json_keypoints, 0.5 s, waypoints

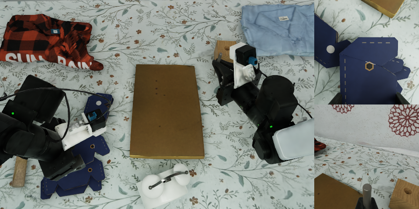R 426 -156 117, 88 47 -12, 47 -88 0, 7. L 217 172 78, 17 -27 -95, -88 -48 -2, 60. Camera 3 -1 696, 48 -1 -88, 0 -100 1
{"right": {"points": [321.0, -211.6, 132.1, 419.9, -143.9, 117.2, 432.3, -167.3, 117.1]}, "left": {"points": [196.7, 203.7, 192.4, 181.5, 152.4, 77.7, 251.9, 191.1, 79.2]}}

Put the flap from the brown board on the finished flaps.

{"right": {"points": [321.3, -211.6, 132.4, 421.6, -146.7, 117.4, 431.0, -164.3, 117.4]}, "left": {"points": [177.1, 228.5, 157.7, 160.0, 177.6, 46.4, 217.4, 193.5, 46.2]}}
